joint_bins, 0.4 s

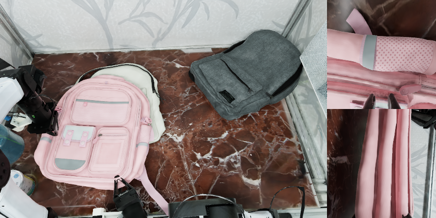R joints 91 128 47 65 63 -76, 141 117 64, 89 45 -13, 11 7 99, 40. L joints 7 107 83 -73 1 -87, 308 341 99, -14 -3 -99, 99 6 -14, 14. Camera -7 -26 789, 48 0 -87, -4 -100 -2

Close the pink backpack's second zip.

128 128 128 128 128 128 2 119 111 126 112 127 151 36
